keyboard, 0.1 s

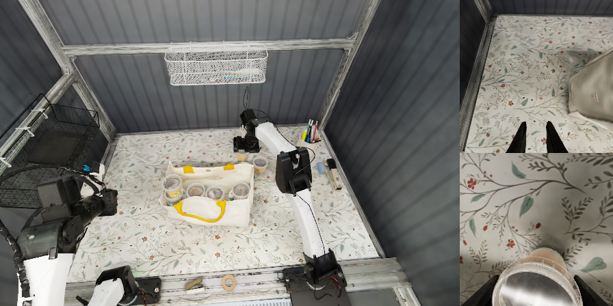R 53 766 661, -25 93 26, 97 22 14, 69. L -367 563 315, -5 66 75, 100 0 7, 21. Camera 825, -1 76 65, 100 1 0

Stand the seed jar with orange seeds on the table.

R> f1 x6
